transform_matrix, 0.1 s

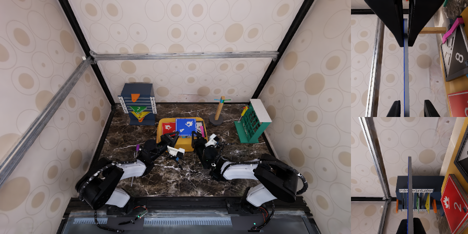R 318 -47 200, 96 29 0, 0 -1 -100, 5. L 314 48 195, 69 -73 -2, -2 1 -100, 28. Camera -123 54 879, 64 0 -77, -1 -100 -1
right matrix: 0.289 0.002 0.957 0.318 -0.957 -0.007 0.289 -0.047 0.007 -1.000 -0.001 0.200; gripper: 0.005
left matrix: -0.726 -0.017 0.688 0.314 -0.688 0.013 -0.726 0.048 0.003 -1.000 -0.021 0.195; gripper: 0.028

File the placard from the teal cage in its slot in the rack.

right matrix: 0.289 0.002 0.957 0.318 -0.957 -0.007 0.289 -0.047 0.007 -1.000 0.000 0.199; gripper: 0.000
left matrix: -0.719 0.008 0.695 0.319 -0.695 0.007 -0.719 0.045 -0.011 -1.000 0.000 0.202; gripper: 0.000
